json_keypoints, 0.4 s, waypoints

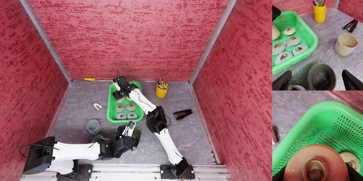R 508 76 122, 45 39 -80, 64 -77 -1, 81. L 200 -36 160, 78 -42 -47, -48 -88 -1, 88. Camera -96 -51 923, 62 0 -78, 1 -100 1
{"right": {"points": [453.8, 29.0, 218.1, 475.7, 115.1, 122.8, 540.6, 37.5, 121.4]}, "left": {"points": [106.3, 14.5, 216.5, 173.7, -83.3, 159.8, 225.5, 11.3, 161.0]}}

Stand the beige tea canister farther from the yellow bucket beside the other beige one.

{"right": {"points": [424.9, 5.5, 300.1, 466.0, 81.6, 211.6, 505.7, 35.9, 211.4]}, "left": {"points": [106.3, 14.6, 216.3, 173.5, -83.6, 159.8, 225.7, 11.6, 160.9]}}
